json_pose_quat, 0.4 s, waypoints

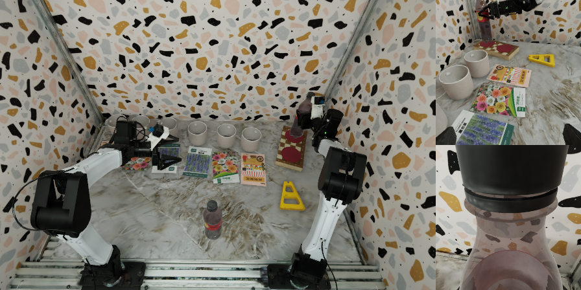R 626 -417 199, 97 20 -16, 21 -98 -1, 60. L 375 122 219, 21 -95 -25, -98 -22 1, 94. Camera -138 -24 875, 63 -1 -77, 1 -100 2
{"right": {"position": [0.626, -0.417, 0.199], "rotation": [0.072, -0.757, -0.074, -0.645], "gripper": 0.060}, "left": {"position": [0.375, 0.122, 0.219], "rotation": [0.388, 0.619, -0.489, 0.476], "gripper": 0.094}}

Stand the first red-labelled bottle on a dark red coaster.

{"right": {"position": [0.625, -0.417, 0.185], "rotation": [0.073, -0.759, -0.075, -0.643], "gripper": 0.038}, "left": {"position": [0.374, 0.122, 0.219], "gripper": 0.095}}
